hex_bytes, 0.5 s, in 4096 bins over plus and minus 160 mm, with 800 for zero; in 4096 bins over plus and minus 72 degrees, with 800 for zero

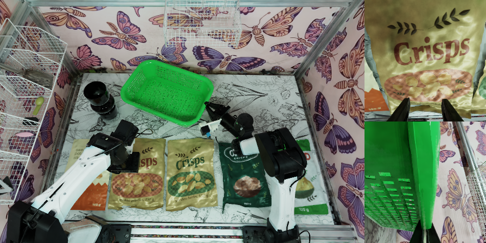R 102 782 475, -71 -4 70, 6 -100 1, 6. L -196 795 210, 5 100 2, 100 -5 -3, 38. Camera 897, 0 89 45, 100 0 0

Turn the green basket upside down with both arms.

7F08137F37FB80C805FFF8218007FB7E580C811977
